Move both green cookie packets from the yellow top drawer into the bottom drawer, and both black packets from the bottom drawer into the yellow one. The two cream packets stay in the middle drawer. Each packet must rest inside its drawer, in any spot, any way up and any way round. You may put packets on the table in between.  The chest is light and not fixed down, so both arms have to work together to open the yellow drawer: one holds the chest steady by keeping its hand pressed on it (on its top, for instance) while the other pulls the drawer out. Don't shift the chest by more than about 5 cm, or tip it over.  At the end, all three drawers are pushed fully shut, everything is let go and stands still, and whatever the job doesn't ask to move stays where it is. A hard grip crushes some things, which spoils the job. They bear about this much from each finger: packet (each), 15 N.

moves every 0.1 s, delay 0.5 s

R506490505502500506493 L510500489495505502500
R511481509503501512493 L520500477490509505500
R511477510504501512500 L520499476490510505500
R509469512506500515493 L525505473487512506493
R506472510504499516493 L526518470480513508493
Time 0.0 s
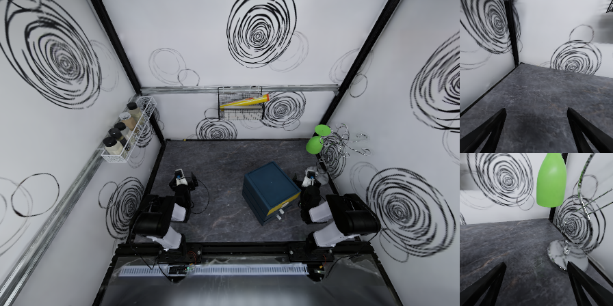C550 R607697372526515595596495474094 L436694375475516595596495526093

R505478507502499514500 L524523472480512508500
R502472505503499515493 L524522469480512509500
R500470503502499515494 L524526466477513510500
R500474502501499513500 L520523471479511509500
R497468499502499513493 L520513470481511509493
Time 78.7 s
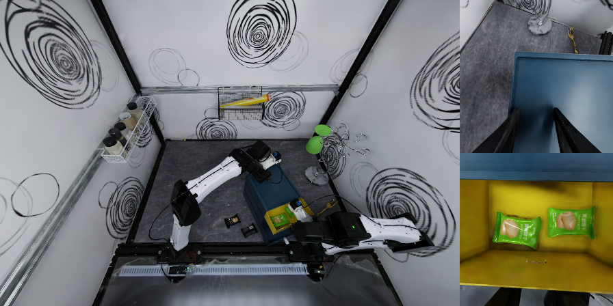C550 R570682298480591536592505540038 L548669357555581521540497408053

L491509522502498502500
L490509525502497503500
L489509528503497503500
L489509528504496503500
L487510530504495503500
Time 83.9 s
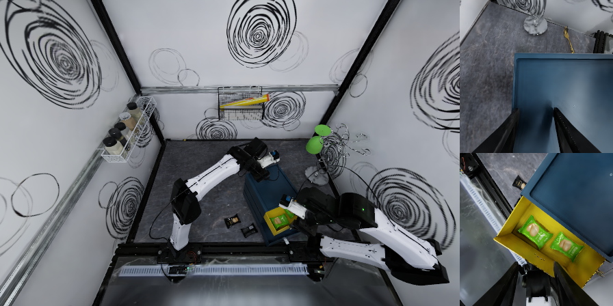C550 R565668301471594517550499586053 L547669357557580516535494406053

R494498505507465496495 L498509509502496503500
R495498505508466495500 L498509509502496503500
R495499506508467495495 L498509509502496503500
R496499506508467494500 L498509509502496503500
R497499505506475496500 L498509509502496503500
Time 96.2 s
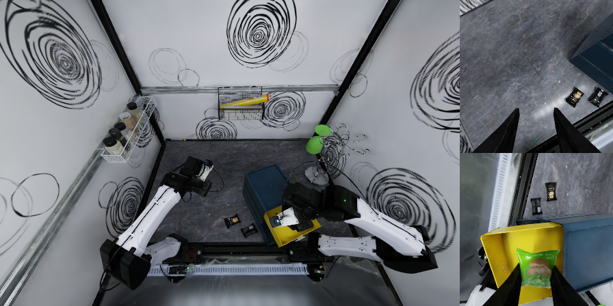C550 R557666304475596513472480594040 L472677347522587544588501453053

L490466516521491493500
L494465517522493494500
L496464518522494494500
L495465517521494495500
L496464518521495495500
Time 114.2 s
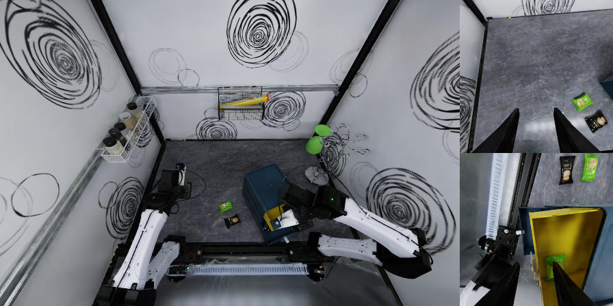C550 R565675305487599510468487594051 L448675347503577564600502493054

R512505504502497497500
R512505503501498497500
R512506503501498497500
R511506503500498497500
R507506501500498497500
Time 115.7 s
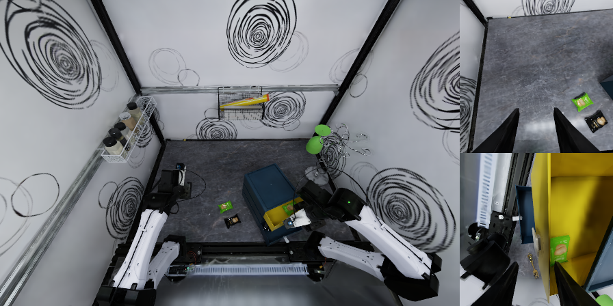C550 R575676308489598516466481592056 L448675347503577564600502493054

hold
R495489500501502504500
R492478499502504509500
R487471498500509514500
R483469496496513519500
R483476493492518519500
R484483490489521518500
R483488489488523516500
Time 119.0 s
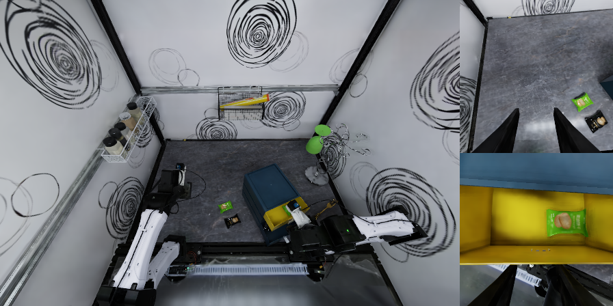C550 R568682301483587545591497541060 L448675347503577564600502493054

R479489524510494505500
R481490520508495505500
R484491513506496505500
R487493508504497504500
R492493498503498504500 L515503496500507500500
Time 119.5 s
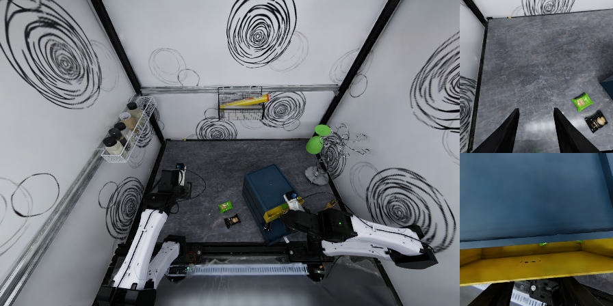C550 R565683313482582555595499533060 L448675347503577564600502493054

R496492490502499504500 L529505492500513500500
R499492489502500504500 L531506491500514500500
R504491487502502503500 L533508489499515500500
R508488488503504503500 L535511489499516500500
R508487490503504504500 L531511490499514500500
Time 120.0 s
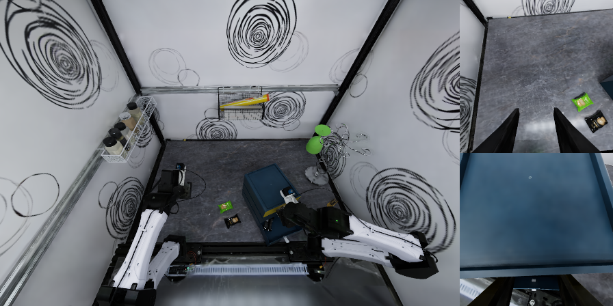C550 R562682318479578559593498536060 L448675347504577564600502492054

R516488500501506502500 L532513488499514500500
R523491510499508500500 L532513486499514500500
R522492512499507499500 L529512487499513500500
R520494508497503498500 L530513485499513500500
R518496504495500498500 L530514483500513500500
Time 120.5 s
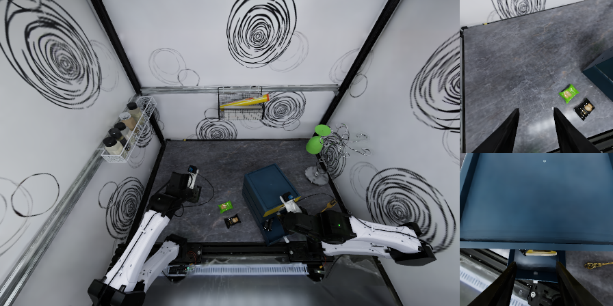C550 R562683312476579556591498542060 L463676343518577561595502470054

R515495503496500499500 L527514484500512501500
R515495502496500500500 L527515481500512501494
R514496501496500501500 L527513481500512501494
R512495501497500502500 L524513482500511501500
R512495501497501502500 L525513480500512501500
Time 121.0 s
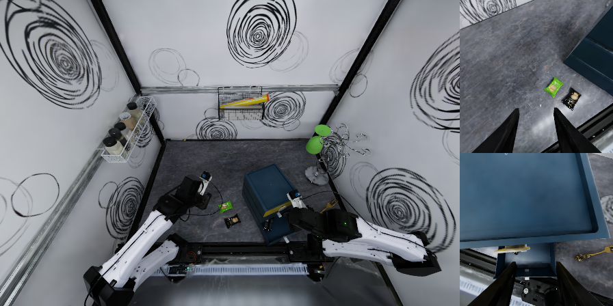C550 R571683314485581556595496532060 L476680337531578555587501450054

R511496501497501503500 L525513478500512501500
R510495501498502503500 L523513479500511501500
R510494502500502504495 L523513477500511501494
R509494502500502504495 L523513475501511501494
R508494503500503504500 L520512477501510501500
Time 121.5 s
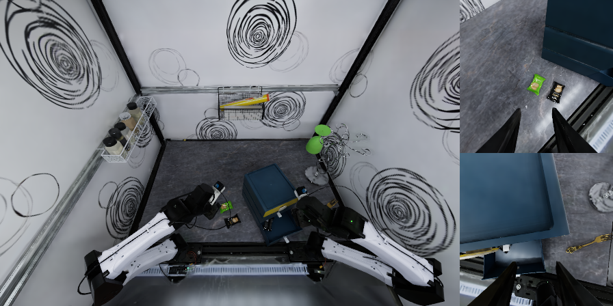C550 R579684316492585552597495524060 L489683328541578547574501433049

R509493504501504503500 L520512475501510501500
R509493506502504504500 L521512474501509501500
R508492506503505504500 L519511476501508501500
R510490508504506503500 L520512473501509501500
R510489511504506503500 L520512473501508501500
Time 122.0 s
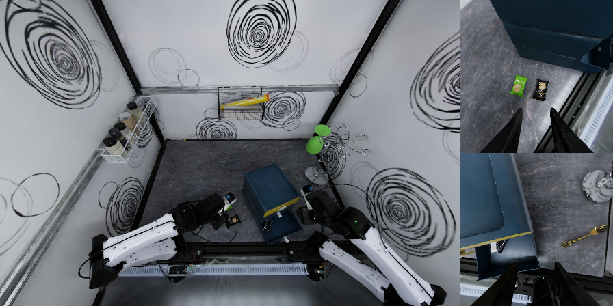C550 R586684317496587548599497514056 L500687317549579537559502419043

R510489512505506503500 L517511476501507501500
R514487515506508503500 L520512475501506501500
R516485519506508502500 L522510476501505500500
R513485518506507501500 L519508481501503499500
R518482522507508500500 L524507484501501498500
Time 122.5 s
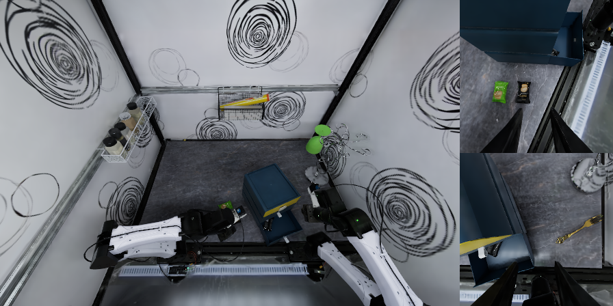C550 R592685317500589546600499502056 L509690305553580529544503410043

R522480524508509500500 L528504488502499497500
R522480523509510500500 L526503490502498498500
R519481524508507499500 L525500495501497497500
R515482524508503499500 L521497502501494496500
R515481523507504499500 L519498505501494496500
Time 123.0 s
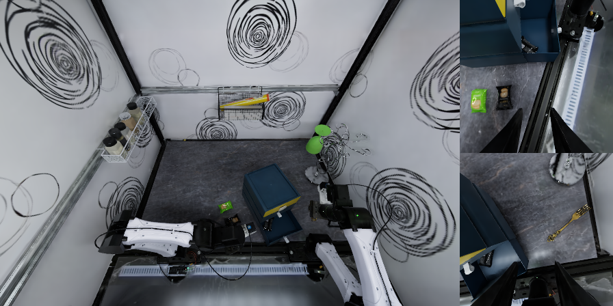C550 R600685319507589544599500484056 L516695293553582521532504405043

R515482522508504499500 L516500504501495497500
R512482520508502499500 L513499504501496498500
R510483518508502499500 L512498503502496498500
R509483517507502498500 L511498503502496498500
R508483517507501498500 L510498503502496498500
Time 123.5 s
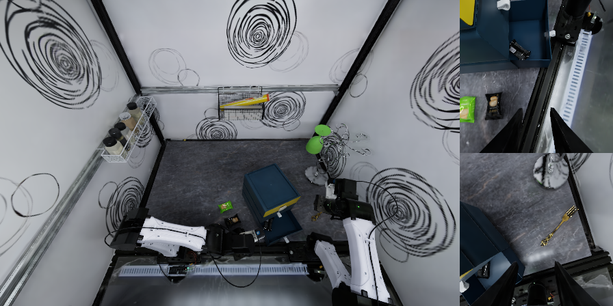C550 R608684324514589543595500470056 L524698290552582522533505406043

R509483516507502498500 L509499503501497498500
R510483516507502498500 L509499503501497498500
R507484514507501498500 L507498502501498498500
R505484513507500498500 L506498503
R503484511507500498500 L504496503
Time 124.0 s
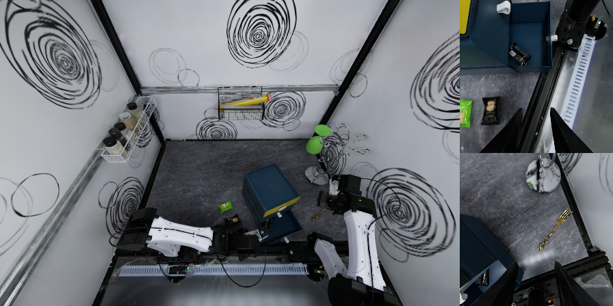C550 R612683327515589542594500465056 L528700290552582524536505407043

R503484511507500498500 L504497503
R503485511507500498500 L503497502
R503485510507500498500 L503497502
R502487509506500499500 L503497502
R501492506504500499500 L502499502
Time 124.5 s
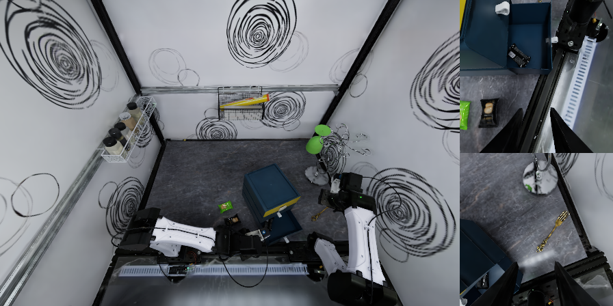C550 R614682328517589541593500463056 L529700290552582525537504407043

R500496503
hold
hold
hold
L513501505499500502495
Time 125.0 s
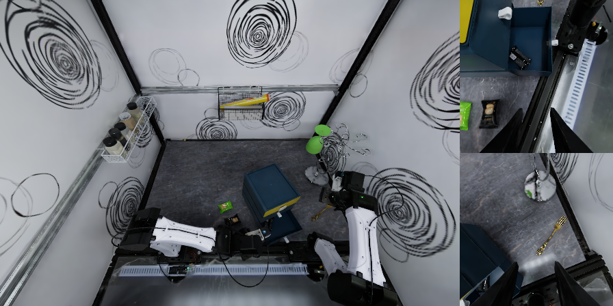C550 R615679330518587546593500463056 L530700291552581526538505408043

L527502509498500503495
L529502509498501503492
L530503511497502503492
L531503510496503504492
L527503507496503503492
L528504508496503504492
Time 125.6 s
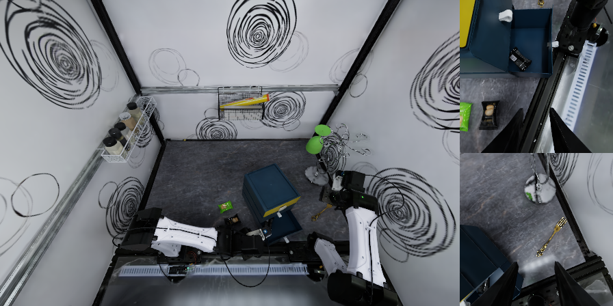C550 R615679331518586547593500463056 L532700291552581527539505408040

L527507508496504506492
L524506508496504506492
L524510509496504506492
L522514509496504507492
L523519508496503507493
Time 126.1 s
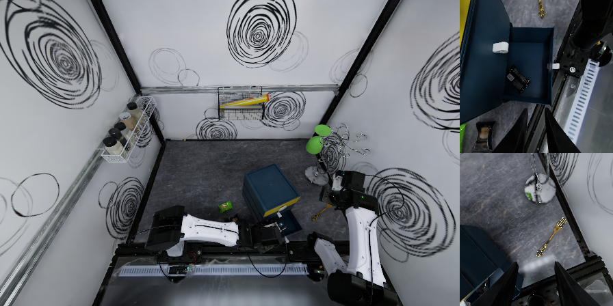C550 R615679331518586547593500463056 L547700297550583526541504409026

L520524508496503507494
L508527504497503507495
L500527501497503506495
L496526498498503504495
L497525497498503502500
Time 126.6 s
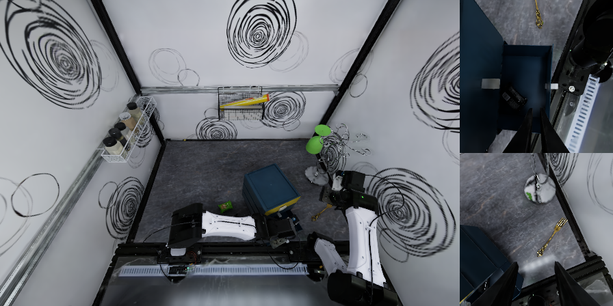C550 R615679331518586547593500463056 L561701301549584523540502408012

L498522493498503502500
L497520489498503503500
L498515486498502503506
L498512485498502502500
L499511483499502502500
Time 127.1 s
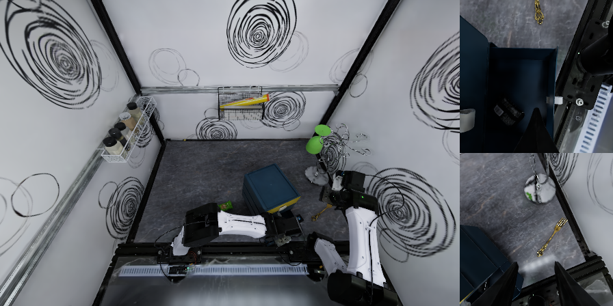C550 R615679331518586547593500463056 L566708303545586522540502408000

L500510484
L500510486
L500510488
L500509486
L500509484498502502500
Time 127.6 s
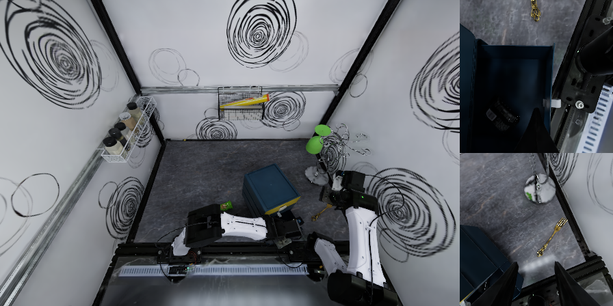C550 R615679331518586547593500463056 L567711301546586521539502408000

L500510483497502502500
L500510483497502502500
L500511485497502503500
L499511487497502503500
L498511488497503503500
